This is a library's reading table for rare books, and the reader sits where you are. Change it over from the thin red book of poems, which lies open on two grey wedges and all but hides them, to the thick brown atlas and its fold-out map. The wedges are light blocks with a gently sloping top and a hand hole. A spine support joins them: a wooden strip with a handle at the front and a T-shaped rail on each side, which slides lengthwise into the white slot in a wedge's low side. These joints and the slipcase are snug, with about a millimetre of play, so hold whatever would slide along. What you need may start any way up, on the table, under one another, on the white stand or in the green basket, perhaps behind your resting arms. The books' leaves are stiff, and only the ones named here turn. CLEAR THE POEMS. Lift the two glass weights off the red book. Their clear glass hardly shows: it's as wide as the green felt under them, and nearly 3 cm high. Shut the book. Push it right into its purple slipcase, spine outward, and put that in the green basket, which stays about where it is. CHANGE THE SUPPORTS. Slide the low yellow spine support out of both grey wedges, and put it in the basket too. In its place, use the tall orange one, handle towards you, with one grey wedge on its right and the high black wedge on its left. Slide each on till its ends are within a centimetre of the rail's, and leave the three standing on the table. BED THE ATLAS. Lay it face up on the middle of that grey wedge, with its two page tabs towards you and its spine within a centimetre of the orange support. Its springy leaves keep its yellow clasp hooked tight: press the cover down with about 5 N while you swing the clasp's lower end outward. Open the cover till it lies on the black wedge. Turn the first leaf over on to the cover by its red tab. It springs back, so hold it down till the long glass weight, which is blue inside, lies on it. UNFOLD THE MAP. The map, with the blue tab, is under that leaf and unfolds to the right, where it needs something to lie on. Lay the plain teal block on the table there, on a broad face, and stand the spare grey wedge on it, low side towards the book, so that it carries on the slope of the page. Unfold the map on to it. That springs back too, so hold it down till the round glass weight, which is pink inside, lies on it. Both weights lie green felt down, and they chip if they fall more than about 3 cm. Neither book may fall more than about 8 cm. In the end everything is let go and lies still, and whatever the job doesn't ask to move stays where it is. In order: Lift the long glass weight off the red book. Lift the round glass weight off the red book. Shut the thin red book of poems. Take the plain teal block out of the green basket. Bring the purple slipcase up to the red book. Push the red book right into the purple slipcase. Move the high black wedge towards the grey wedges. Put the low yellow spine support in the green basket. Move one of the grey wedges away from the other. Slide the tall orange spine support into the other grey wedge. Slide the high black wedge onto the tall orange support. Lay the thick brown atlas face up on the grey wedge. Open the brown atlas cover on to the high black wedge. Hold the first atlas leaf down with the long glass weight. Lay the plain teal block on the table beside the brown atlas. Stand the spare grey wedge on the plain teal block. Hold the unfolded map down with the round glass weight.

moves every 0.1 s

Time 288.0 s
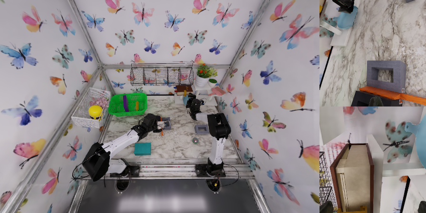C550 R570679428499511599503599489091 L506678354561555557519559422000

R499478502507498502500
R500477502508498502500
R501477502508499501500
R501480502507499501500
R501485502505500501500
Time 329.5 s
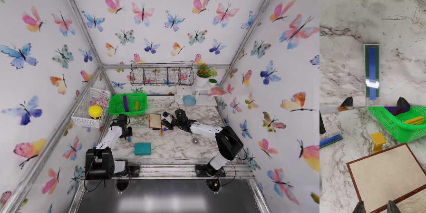C550 R503685358418549531535499594024 L433705344494597524597500524049

R561504489505543504491 L498503499
R561505486504543504489 L498503499
R560504486504542505493 L498502499
R548499490506535508494 L498502499
R538496494507529510500
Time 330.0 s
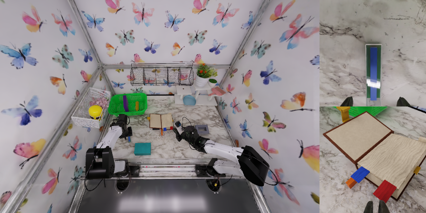C550 R525690345439547564572498570005 L432705344494597523597500525049

R520501504508520512495
R507507510509513513500
R500521513507507509500
R497528513505504506500
R498528510502503502500
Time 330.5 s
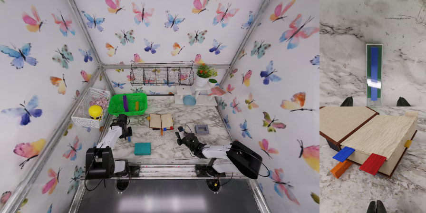C550 R531702343447543573581500559000 L432706344494597523597500525049

R501527509500503500500
R500512508
R500503508502502502500
R499495508503502503500
R500496507503502502500
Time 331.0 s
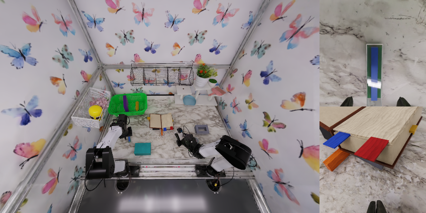C550 R531709344448545572581500559000 L432706344494597523597500525049

R500498506
R500498506
R501500505
R501500504
R500499503
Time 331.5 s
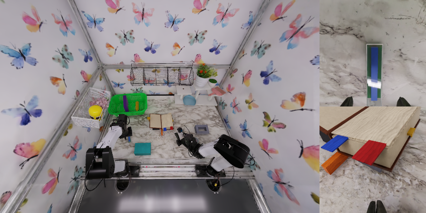C550 R531709345448544573582500558000 L432706344494597523597500525049

R500499502
hold
hold
hold
L500506502501500500500
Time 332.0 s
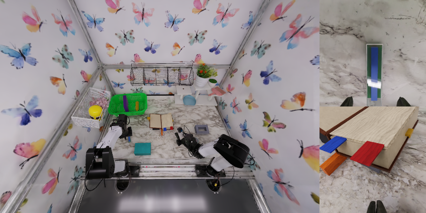C550 R531709345449543574582500557000 L432706344494597523597500525049

L499512503503500500500
L499517504
L499517507
L499514510
L499513511503501500500
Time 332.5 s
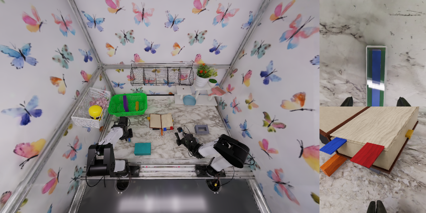C550 R531709345449543574582500557000 L432713344494597523597500526049

L499512509
L500511508
L500509506
L500507505501500500500
L500507504
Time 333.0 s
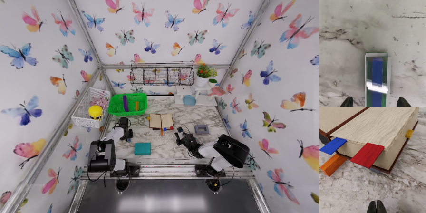C550 R531709345449543574582500557000 L431717345494597524597500526049

L500505504
L500505502500500500500
L500505500499500500500
L500504499
L500502499
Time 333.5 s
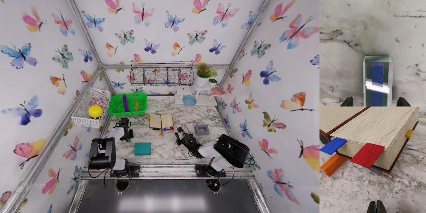C550 R531709345449543574582500557000 L431719345494597522597500526049

L500500500500500500493
L500500501500500500493
hold
hold
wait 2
L500499501500500500493
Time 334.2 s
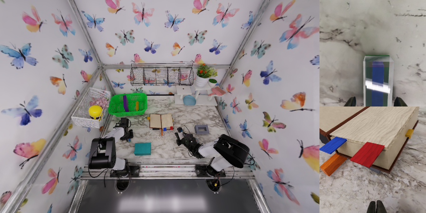C550 R531709345449543574582500557000 L431720345494597522597500526041

L500499501500500500493
hold
hold
hold
hold
L500499501501500500463
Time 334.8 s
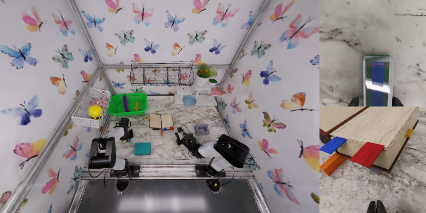C550 R531709345449543574582500557000 L431720345494597522597500526030

L500499501501501500463
L500499500500500500476
L500499500500500500476
L500499500500500500476
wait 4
R495498506
R491496512501501501500
R488497515
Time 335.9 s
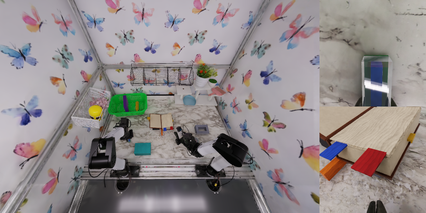C550 R529708347449543574582500557000 L431720345494597522597500526024

R490500514
R493503513499502500500
R494504512499502499500
R496501509499502499500
R499502505498502498500
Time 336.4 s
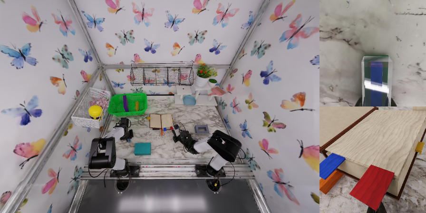C550 R525709352449544574582500557000 L431720345494597522597500526024

R502498502497502497500
R503494500497502497500
R502485499498502498500
R501478499
R498472500
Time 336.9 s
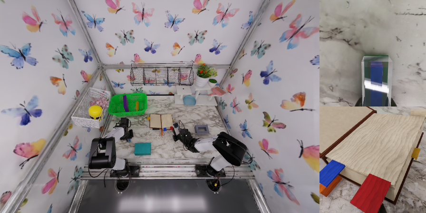C550 R525705352451547574583499556000 L431720345494597522597500526024

R495469499500503499500
R489465498501502500500
R485463499503503501500
R481466499503503502500 L500499498499500500490
R479469499503503502500 L500499495498500500490
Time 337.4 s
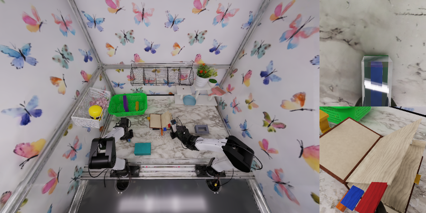C550 R518692352451544575583498556000 L431720345494597522597501526024

R476471500503503502500 L500488493496500501490
R474473500503503503500 L500477492495500501490
R473480500503503503500 L506467501497501503490
R472487500502503503500 L513465508498502505490
R479492500501503502500 L515475506497502505490
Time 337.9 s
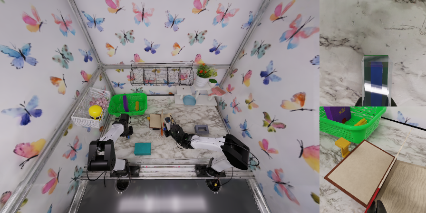C550 R506683352450539577583499555000 L433708349491597523597503524024

R479493500502503503500 L520481506496502505490
R478494500502502503500 L521485508494502505490
R476495500502502504500 L522486510494502506490
R474496500502501505500 L523484514495502506490
R473497500503502505500 L523484513495502507490
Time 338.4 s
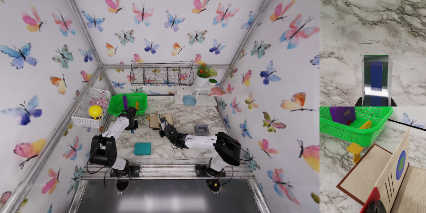C550 R497684352450539577583499555000 L443699357488596523598508518024

R475497500503502505500 L521486511495502506490
R475500500503501506500 L522485511495503507490
R476502500503501506500 L522485511494503507490
R478502500503501506500 L520486510494503508490
R479505499503501505500 L521486511494503508490
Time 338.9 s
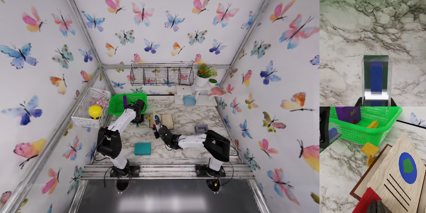C550 R489688352449537577583499555000 L453690365485596524598513512024

R481506499503501505500 L521486510494503508490
R483505499503501505500 L520488510494503508490
R487505499502501505500 L518490509495502507490
R490502499502501504500 L514495505495502507490
R491500500502501504500 L511497504495501506490
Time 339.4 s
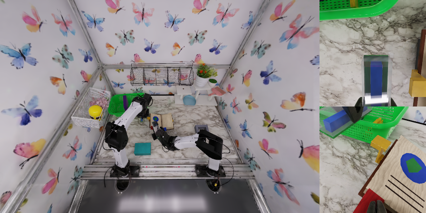C550 R484694352448536578583499556000 L462682374481595525598518507024

R492499500502501504500 L510500503495501506490
R494498499501501504500 L506502500496501505490
R495500499501501503500 L505505499496501505490
R495502498 L505507499497501504490
R496504498501501501500 L506506503498500504490
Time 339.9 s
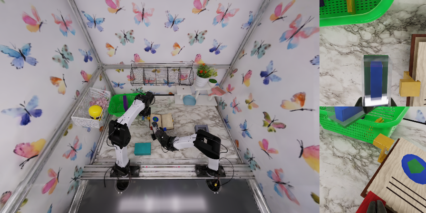C550 R483696352448536578583499556000 L465680376480595524598520505024

R496505498 L507507504498501503490
R497504498500501501500 L507507505499500503490
R497505498 L507507504499501503490
R497503498500501501500 L506507502498501503490
R497501498 L505507500498500503490
